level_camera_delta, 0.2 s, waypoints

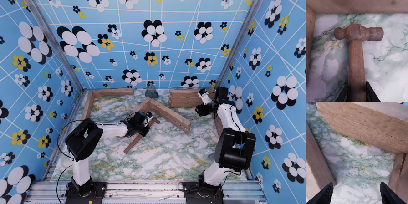R 298 717 536, -20 80 56, 93 -3 37, 71. L -56 853 474, 38 81 45, 78 -2 -63, 26. Camera 882, -1 77 64, 100 1 0

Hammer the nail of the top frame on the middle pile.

R530462503510511501501 L497512505501496501474
